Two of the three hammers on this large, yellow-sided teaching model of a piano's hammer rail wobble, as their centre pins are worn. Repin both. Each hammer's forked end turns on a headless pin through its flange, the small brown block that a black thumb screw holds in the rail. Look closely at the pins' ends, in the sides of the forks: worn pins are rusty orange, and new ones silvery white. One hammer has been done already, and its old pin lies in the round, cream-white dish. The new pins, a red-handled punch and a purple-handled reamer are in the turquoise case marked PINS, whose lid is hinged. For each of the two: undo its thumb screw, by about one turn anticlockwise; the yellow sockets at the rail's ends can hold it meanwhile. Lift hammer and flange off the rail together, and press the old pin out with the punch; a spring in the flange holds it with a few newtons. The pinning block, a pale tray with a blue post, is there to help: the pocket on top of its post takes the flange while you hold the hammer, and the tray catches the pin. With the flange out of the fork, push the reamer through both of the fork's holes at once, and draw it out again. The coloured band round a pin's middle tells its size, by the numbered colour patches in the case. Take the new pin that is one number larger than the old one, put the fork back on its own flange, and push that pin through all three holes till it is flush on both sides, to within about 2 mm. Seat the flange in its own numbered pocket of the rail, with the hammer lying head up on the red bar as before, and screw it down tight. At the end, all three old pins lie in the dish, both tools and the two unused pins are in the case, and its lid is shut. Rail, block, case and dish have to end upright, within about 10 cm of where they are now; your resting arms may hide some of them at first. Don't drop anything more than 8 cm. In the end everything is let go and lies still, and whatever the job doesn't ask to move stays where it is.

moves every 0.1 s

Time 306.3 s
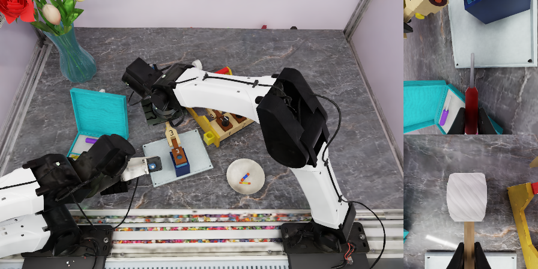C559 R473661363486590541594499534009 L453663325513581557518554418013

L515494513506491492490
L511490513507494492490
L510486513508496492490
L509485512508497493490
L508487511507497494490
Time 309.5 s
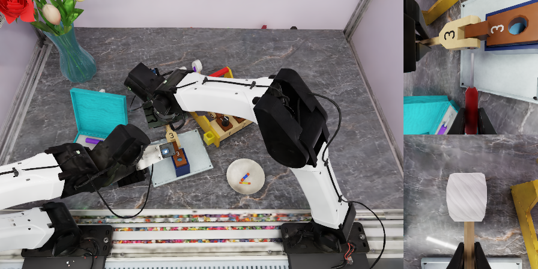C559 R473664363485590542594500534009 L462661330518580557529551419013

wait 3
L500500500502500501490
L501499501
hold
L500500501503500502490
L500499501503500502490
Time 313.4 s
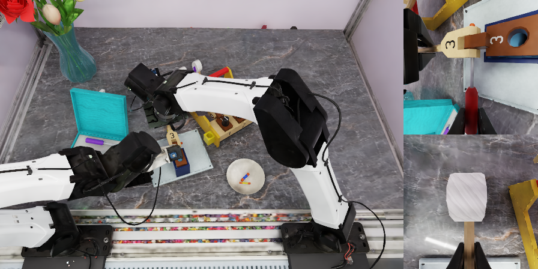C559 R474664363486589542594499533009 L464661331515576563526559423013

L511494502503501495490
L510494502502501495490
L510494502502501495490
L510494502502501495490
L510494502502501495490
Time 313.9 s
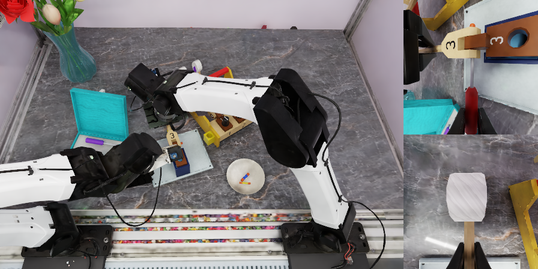C559 R474664363486590542594499533009 L465661331514575564526559424013

L510495503501501495490
L509495503501501495490
L508495502501501496490
L507495502501501496490
L506495502501501496490
L506495502501501496490
L506495502501501496490
L506495502501501497490
L505496502501501497490
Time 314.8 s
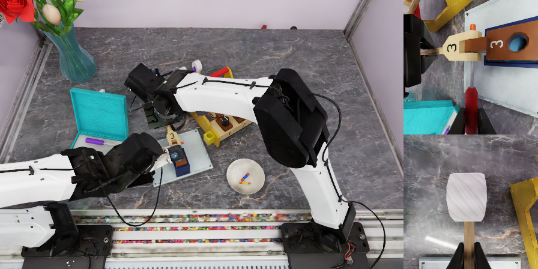C559 R474664363486590542594500533009 L465661331515575564527559424013

L505495502501501497490
R499499502 L505496502
R499499502 L503496502
R499499502 L503496502
R499499502 L503497501
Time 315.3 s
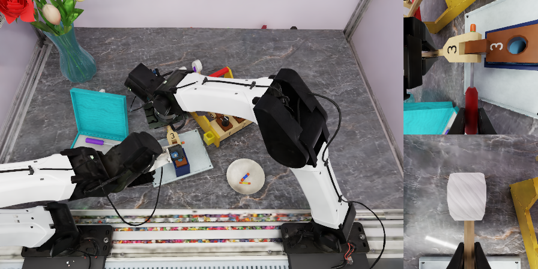C559 R474664363486590541594500534009 L466661332516575564527559424013

L503497501
L503497501
L503497501
L503497501
L503497501
L503497501
L503497501
L503497501
L502497501
L502497501
L502498501
L502498501
L502497502502499499490
L502497503503499500490
L502498503504498500490
L503498504505498501490
L503499504505498502490
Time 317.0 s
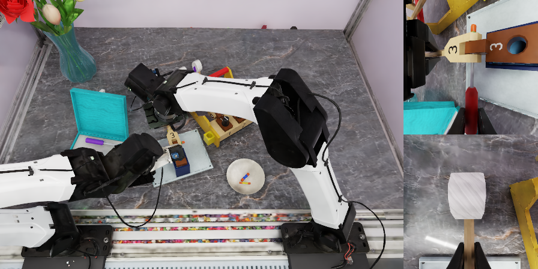C559 R474664363486590541594500533009 L466660332515574566526561426013

L503501503505498502490
L504501503505498502490
L504502503505498502490
L506502504505498501490
L507503504505498501490
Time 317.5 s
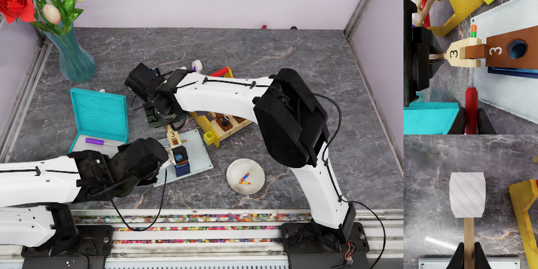C559 R474664363486590542594499533009 L468659333515569571526566430013

L505504503505498502490
L499508500504498506490
R498500498 L499508499503499506490
R497500497 L499508499503499506490
R496500497 L499509499503499506490
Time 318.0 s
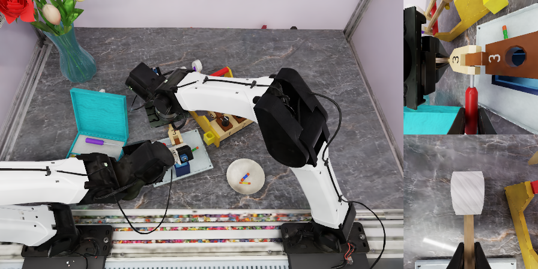C559 R475664364487589543594497533009 L470658334513564575527571435013

R496500496 L500509499502499506490
R495500496 L499510498501500506490
R495500496 L497511497500500506490
R498500498 L492513496499500508490
R498500498 L490513496498499509490
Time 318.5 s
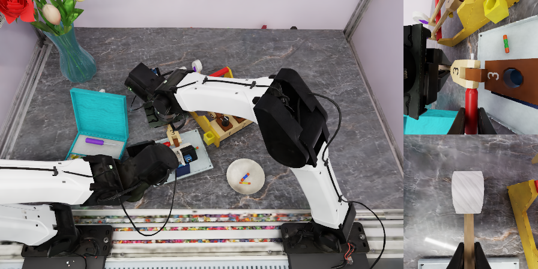C559 R474664364486589543594499533009 L473658334515562577528573437013

R498500498 L490513496498499509490
R499501498 L490513496498499509490
R499500499 L490513496498500509490
L490513496497500508490
L490513495497500508490
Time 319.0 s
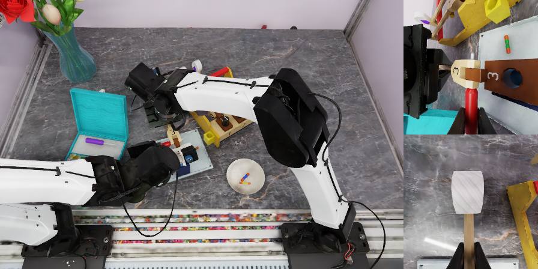C559 R474664364486589543594499533009 L473658335514560579528574438013

L490513495496500508490
R499500498 L490512495496500507490
R499499498 L490511495496501506490
R499499498 L490510495497501506490
R499499498 L491510495497501506490
R499499498 L491510495497501506490
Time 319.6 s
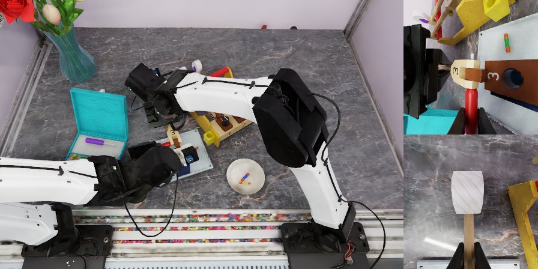C559 R474665364486589542594499533009 L473658334512561578527574438013

R500499499 L491509496497501506490
R501498499 L492509496497501505490
R501498500 L493508496498501504490
R503498500 L495507497498501503490
R503499500 L495506498498500502490
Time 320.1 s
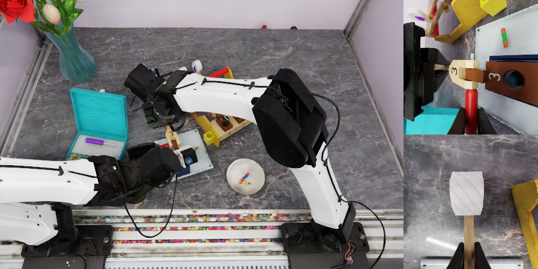C559 R473665363485589542594501533009 L472659334511562578525574437013

R503499501 L496505498
R503499501 L496505498
R503498501 L496504498
R503499501 L496504499
R503499501 L497504499
R503499501 L497504498
R503499501 L497504498
R502499501 L497503499
R502499501 L498503499
R502499501 L498502499
R502498501 L498502499
R502498501 L498502499
R502499501 L498502499
R502498501 L498502499
R502498501 L498501500
R501499501 L498501500
R501499501 L498501500
R501499500 L498501499
L498501499
L495503498498501503490
R501499501 L492504497496501504490
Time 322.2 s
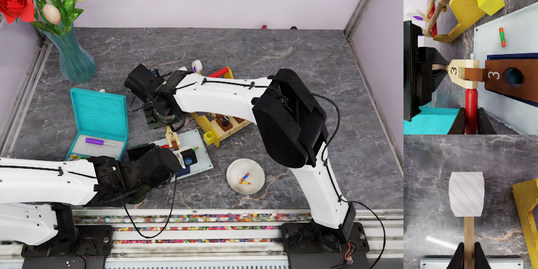C559 R473665363485590542594500533009 L471660333511563577525573436013

L490505496494502504490
L489504495493503503490
L487504494492503503490
L487504493492502502490
L487504493492502502490
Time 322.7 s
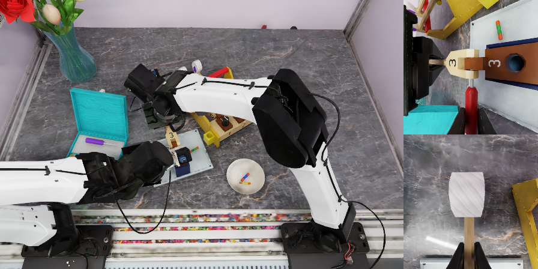C559 R473665363485590542594500534010 L469660333513569571526567430013

L487503494492502501490
L487503494492502501490
L487503494493502501490
L488503493493502502490
L488504493493503502490
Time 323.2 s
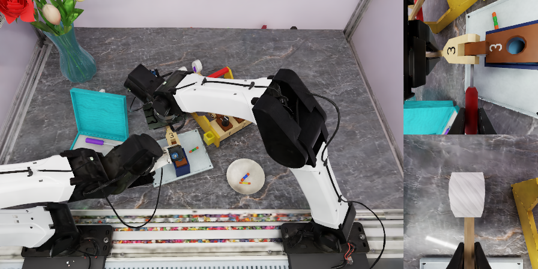C559 R473665363485590541594500534010 L466660331516574565528560425013

L485503493492502502490
R499498501 L481503492490502502490
R499498501 L479500494495501502490
L479495498500500502490
L492484510508498497490
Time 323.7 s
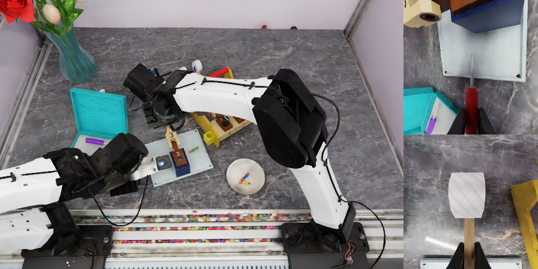C559 R473664363486589542594499533009 L456666324513586549522546414013

L502476519512497494490
L507476522513496494490
L507477522513496494490
L507476523513495494490
L507476523513495494490
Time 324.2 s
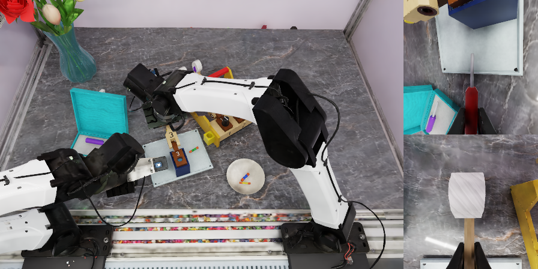C559 R473664363486589542594499533010 L456665323514586549521546414013

L508477523513495494490
L508478521512496494490
L509481518510497494490
L507485513507498495490
L506491508504499497490
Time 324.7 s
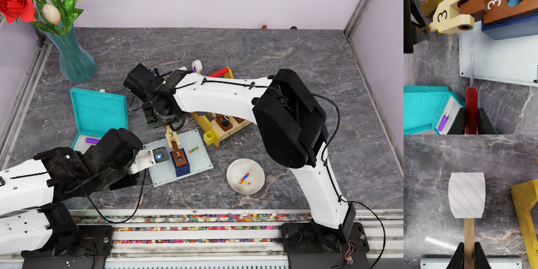C559 R473664363485589542594499533010 L457660328516580558526553419013

L503496503
hold
L500502499
L500502498
R500501499 L500502498
R501502499 L500502498
L500502498
L500502498
R501502499 L500502499
